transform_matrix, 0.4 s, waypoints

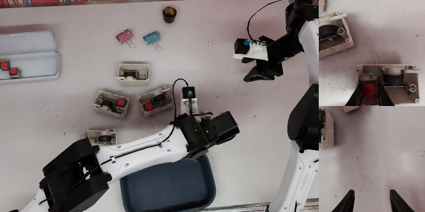R 442 -281 100, -1 50 -87, 100 -1 -1, 53. L 290 -109 50, 53 0 -85, 6 -100 4, 21. Camera 10 -15 878, 38 -2 -93, 1 -100 2
right matrix: 0.012 1.000 -0.005 0.442 0.867 -0.008 0.498 -0.281 0.498 -0.011 -0.867 0.100; gripper: 0.053
left matrix: 0.846 0.064 0.529 0.290 0.073 -0.997 0.002 -0.109 0.528 0.037 -0.849 0.050; gripper: 0.021

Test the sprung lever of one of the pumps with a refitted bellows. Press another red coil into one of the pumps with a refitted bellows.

right matrix: 0.012 1.000 -0.006 0.442 0.868 -0.007 0.497 -0.281 0.497 -0.011 -0.868 0.101
left matrix: 0.851 0.063 0.521 0.290 0.064 -0.998 0.017 -0.110 0.521 0.019 -0.853 0.053; gripper: 0.033
